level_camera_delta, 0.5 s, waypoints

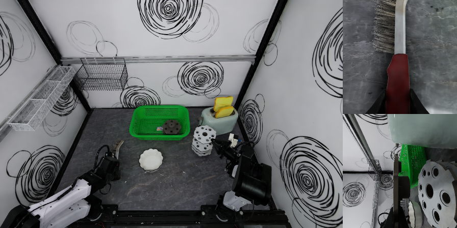R 223 732 464, -66 5 75, 7 100 -1, 6. L -331 864 351, -7 83 56, 99 -2 15, 31. Camera 882, -1 74 67, 100 1 0

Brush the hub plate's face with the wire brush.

R498514495493497504494 L493498500500497503516
